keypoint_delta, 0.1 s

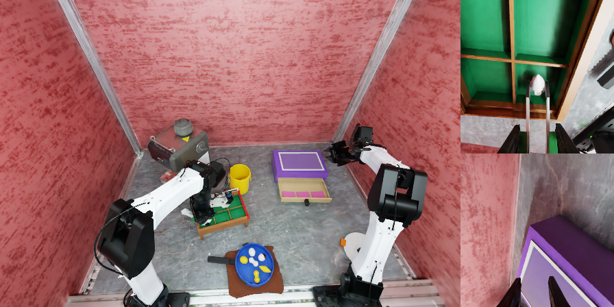R 450 669 652, -25 71 66, 27 71 -66, 23. L -120 680 341, -15 99 -6, 38 0 -93, 32. Camera 803, -1 71 70, 100 2 0

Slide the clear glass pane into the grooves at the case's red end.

R500500500499497503501503497 L500505499499500504502500496
